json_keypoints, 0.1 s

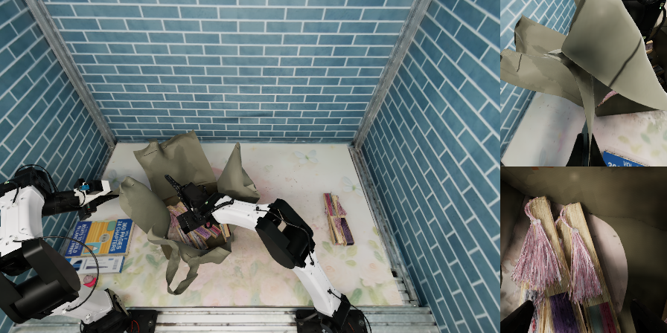R 327 131 35, 34 39 -86, 61 -78 -11, 89. L 292 330 239, 51 -70 -50, -85 -32 -42, 5. Camera -132 -58 880, 64 -1 -77, -1 -100 1
{"right": {"points": [286.4, 84.5, 138.3, 293.6, 173.8, 41.5, 360.6, 88.1, 29.3]}, "left": {"points": [230.7, 413.6, 299.7, 281.5, 325.9, 234.3, 302.6, 333.9, 244.6]}}

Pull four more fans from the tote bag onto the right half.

{"right": {"points": [287.9, 85.6, 126.3, 292.3, 178.5, 32.4, 359.7, 92.0, 15.5]}, "left": {"points": [230.7, 413.7, 299.5, 282.2, 326.3, 234.4, 301.9, 333.8, 244.1]}}
